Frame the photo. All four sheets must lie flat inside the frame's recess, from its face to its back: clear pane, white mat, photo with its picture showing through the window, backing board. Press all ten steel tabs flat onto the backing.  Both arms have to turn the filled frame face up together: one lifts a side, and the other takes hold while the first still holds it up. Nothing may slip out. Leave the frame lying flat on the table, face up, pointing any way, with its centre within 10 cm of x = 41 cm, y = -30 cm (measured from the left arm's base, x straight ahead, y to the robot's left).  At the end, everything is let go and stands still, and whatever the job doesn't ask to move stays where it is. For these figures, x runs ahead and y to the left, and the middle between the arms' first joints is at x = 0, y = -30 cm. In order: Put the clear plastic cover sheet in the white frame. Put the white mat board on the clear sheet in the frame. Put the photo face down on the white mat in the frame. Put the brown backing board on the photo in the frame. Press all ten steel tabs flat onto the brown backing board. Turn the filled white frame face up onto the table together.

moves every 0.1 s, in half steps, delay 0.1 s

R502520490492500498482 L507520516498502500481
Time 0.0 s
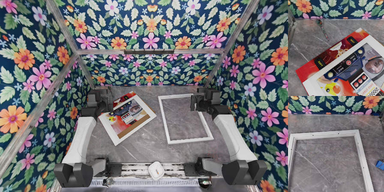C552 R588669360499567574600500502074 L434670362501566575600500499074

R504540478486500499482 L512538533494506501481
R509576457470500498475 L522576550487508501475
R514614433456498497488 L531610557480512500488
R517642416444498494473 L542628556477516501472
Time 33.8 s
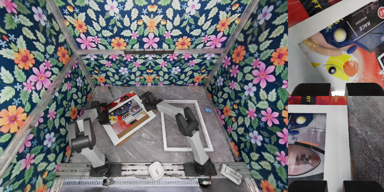C552 R503719390460576552579499561000 L429723355526592531595470509000

R507502487 L492504507
R507502487 L492504507
R507502487 L493504505
R505502487 L493504505
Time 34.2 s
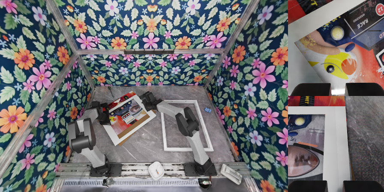C552 R504719390460575553579499561000 L429723354527592530595469509000

R507502487 L493504505
R505488487 L493490505
R505474487 L492476507
R505458487 L492460507
R504440491 L491446514
R506436479490520508514 L475446552516510503517
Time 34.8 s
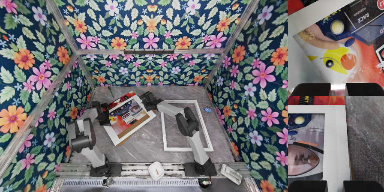C552 R504719389461576552579499561000 L430722352528593526594469510000

R507432469483540521510 L463452580524518503517
R510436453473568533517 L442466611532528503530
R508438440465586542500 L433482617533538501513
R509438437462600545514 L426490621535544501525
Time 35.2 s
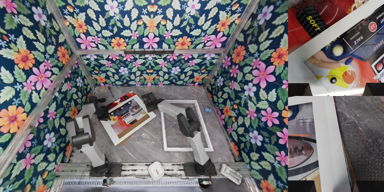C552 R509719383470582549590507544016 L424717364530590532595468501030

R506440442464608548508 L421488623540546502514
R507442446468616546514 L418486620544548505508
R510444451470620545508 L414484617547548508500
R515446458475622542505 L432490592540540506500
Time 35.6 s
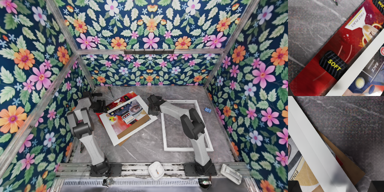C552 R514719373483588543597523490034 L411719383537583541593470478049

R518450465479624541500 L450496565531534507500
R511452476487602534500 L474502537520524504500
R505458487492582527500 L489506524514516503500
R495466495500552520500 L492498517510508502500
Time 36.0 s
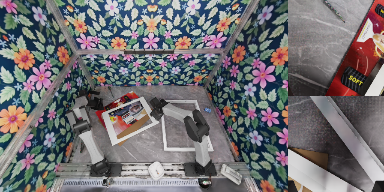C552 R519720366497592538573528438036 L404722391542578546589475462049

R491478494501530516500 L491494514507506504500
R489476494501514513500 L492494511505504503500
R489476494502508511500 L492492509505504503500
R489476494502504511500 L492490509505502503500
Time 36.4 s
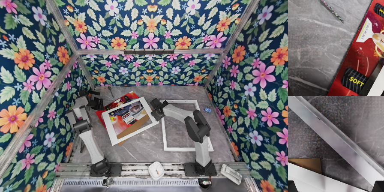C552 R519720366500592538561530427036 L404722392543578546588475460049

R489476494502502509500 L492490509505502503500
R488476491500502508500 L492490509
R487476493500502508500 L494492509
R487476493500502508500 L494490509
